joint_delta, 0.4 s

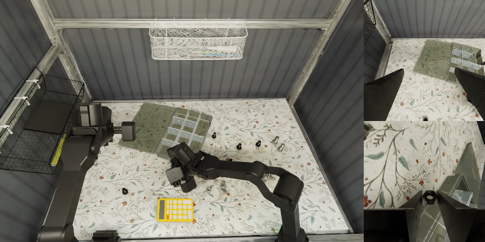R joints 52 114 71 -8 0 -68, 306 91 53, 38 50 -78, 74 35 58, 21. L joints -1 69 74 -45 0 0, 349 297 292, 76 -2 -65, -2 -100 1, 86. Camera -116 66 887, 63 -1 -77, -2 -100 0

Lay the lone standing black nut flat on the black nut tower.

R452430326707412744496
